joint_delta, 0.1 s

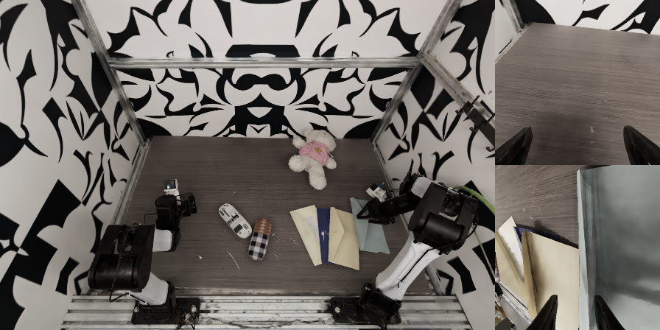R joints -30 116 75 -66 -31 -29, 302 -384 45, 6 56 -82, -10 -82 -57, 33. L joints 1 88 20 43 -4 -4, 375 319 74, 89 7 -45, 10 -99 3, 88. Camera -123 66 904, 62 -1 -78, 0 -100 1

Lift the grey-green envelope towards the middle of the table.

R501501499501501500499
